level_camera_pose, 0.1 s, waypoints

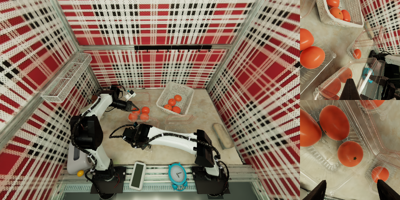R -11 667 233, 14 92 38, 74 -35 57, 81. L -93 592 402, 86 51 0, 45 -75 -48, 0. Camera 796, 0 77 64, 100 0 0
R497667308514592538574465557081 L477648351586551500545425452000

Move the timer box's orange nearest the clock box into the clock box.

R496670310517593533569465563081
